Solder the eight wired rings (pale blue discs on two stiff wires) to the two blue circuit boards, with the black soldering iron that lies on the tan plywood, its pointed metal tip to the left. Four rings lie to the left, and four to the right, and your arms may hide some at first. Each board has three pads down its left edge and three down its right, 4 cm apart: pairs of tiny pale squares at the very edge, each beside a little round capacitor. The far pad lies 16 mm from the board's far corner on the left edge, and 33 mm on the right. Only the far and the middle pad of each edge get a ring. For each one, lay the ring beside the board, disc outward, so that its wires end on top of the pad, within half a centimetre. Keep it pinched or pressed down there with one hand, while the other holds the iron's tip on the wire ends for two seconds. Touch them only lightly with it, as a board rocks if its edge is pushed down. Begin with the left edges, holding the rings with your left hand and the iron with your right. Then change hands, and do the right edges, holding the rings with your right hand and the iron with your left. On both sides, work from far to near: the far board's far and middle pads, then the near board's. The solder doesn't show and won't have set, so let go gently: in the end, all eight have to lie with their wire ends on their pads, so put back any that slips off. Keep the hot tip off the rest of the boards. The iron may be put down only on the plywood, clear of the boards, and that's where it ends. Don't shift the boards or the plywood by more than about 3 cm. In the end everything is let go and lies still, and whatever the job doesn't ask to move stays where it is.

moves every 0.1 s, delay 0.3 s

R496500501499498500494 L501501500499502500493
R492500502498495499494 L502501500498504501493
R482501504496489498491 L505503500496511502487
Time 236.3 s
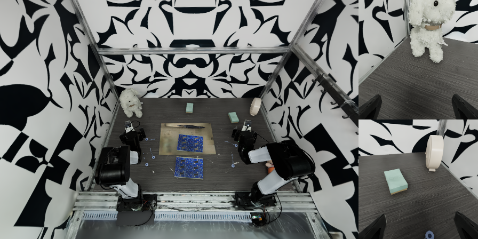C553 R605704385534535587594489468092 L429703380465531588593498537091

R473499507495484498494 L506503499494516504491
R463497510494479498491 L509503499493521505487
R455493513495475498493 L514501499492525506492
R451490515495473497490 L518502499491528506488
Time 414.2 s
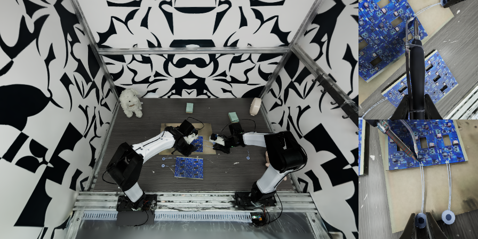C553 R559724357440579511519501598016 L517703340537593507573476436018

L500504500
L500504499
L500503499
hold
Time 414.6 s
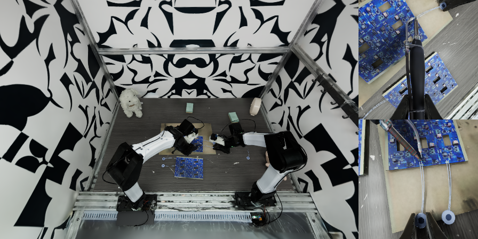C553 R559724357440579511519501598016 L517702341538592508573476436018

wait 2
L499502499
L499504499
L499504499
L498504498
L497504497
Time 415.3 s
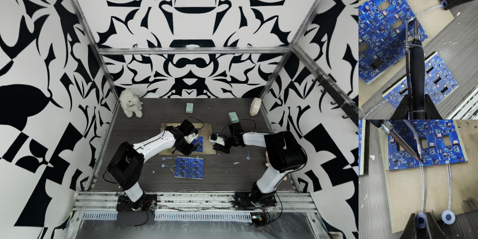C553 R559724357440579511519501598016 L518703341537592507573476436018

L497504497
L497504497
L497504497
L497504497
L497504497
L498504497
L499502498
L499501498
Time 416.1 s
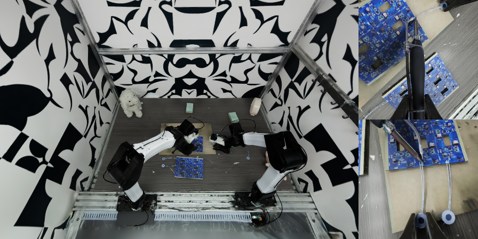C553 R559724357440579511519501598016 L518703341538592508573476436018

L499501498
L499501498
L499501498
L499500499
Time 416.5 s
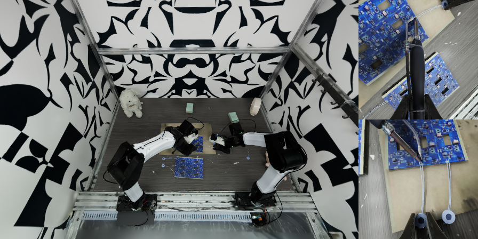C553 R559724357440579511519501598016 L517704341538592507573476436018

L499500499
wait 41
L498499500
L496497500
L496497500
L496497501
L497492501
L497488501
L498478501
L499469502
R500501498 L502471505504501497490
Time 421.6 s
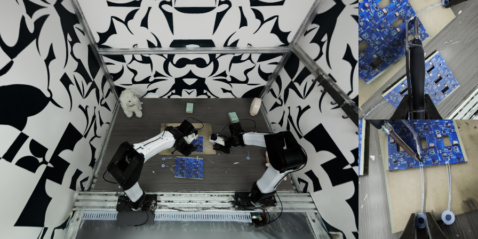C553 R558724357440579511519501598016 L517704341537593506573475436018

R501501498 L503478506505501497490
R501501498 L501487504504501497490
R501501498 L502490505504501497490
R500501498 L504489507505501496490
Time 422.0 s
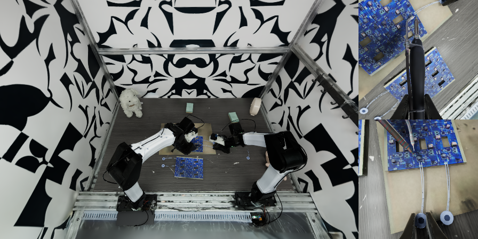C553 R558724357440579511519500598016 L516699340535594504574475437018

R500501498 L504489508505501496490
R501501498 L504490507505501496490
L505491507504500496490
L505494506503500497490
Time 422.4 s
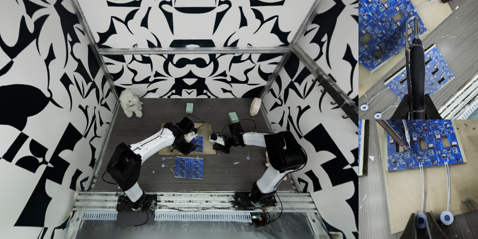C553 R558724357440579511519500598016 L515698339534594504574476437018

L504497504
L502499502
hold
hold
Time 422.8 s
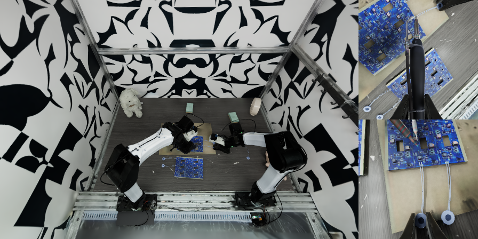C553 R558724357440579511519501598016 L516696341537593507573476436018

hold
hold
R500501500500500500514
R500501500500500500513
R500500500500500500508
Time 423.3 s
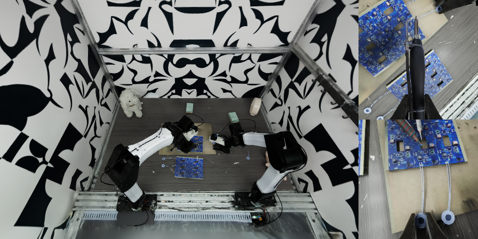C553 R558724357440579511519501598016 L516696341537593507573476436018

hold
hold
hold
L499501494
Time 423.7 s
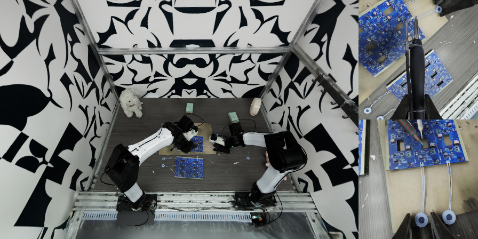C553 R559724357440579510519502598028 L516696341537593507573476436018

L498501489
R500498501 L495501475
R500496501 L491502462500499500490
R499497501 L492504466
R499490501 L491504467
R500483501 L490505467499496502490
R500482501 L488509467499496503490
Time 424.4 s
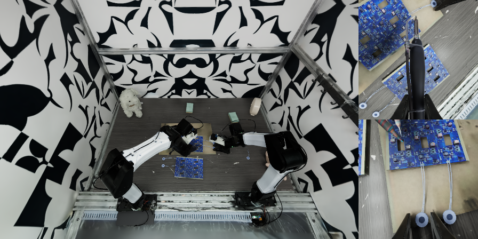C553 R559724356440579510519502598028 L515694332539592507571475434018

R503480502 L488507462499496503490
R506481501 L487507461499495503490
R506485500 L487509467499495503490
R519489504499502498500 L488511471499495503490
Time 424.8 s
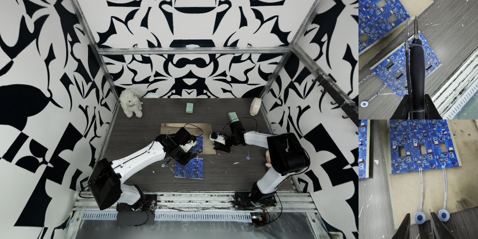C553 R558719357440579512519500598028 L513693322541591508571474435018

R531493507498503497500 L488514475499495504490
R528496506498502498500 L489515482499495505490
R531498508499502497505 L492514488499496505490
R533502507498501497505 L494514495499496504490
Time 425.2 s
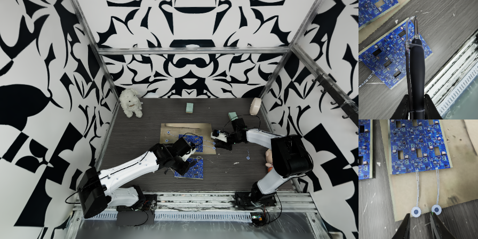C553 R561715359441580512520500598028 L512693313542590508571473435018

R538505508497501496500 L494516496500497504490
R543507511496502496500 L495516496500497504490
R542509509495501496500 L497515496501498503490
R541510507494501496500 L499513498501498502490
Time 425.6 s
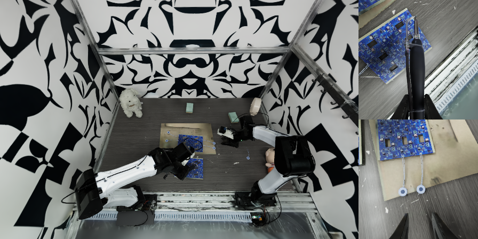C553 R572712363443581516525498597033 L511695309541591508572473437018

R542511506494501495500 L498513499501498502490
R542511506494501495500 L498512499501498502490
R542512505494501495500 L498511499501498503490
R542513505494502495500 L497510499501499503490
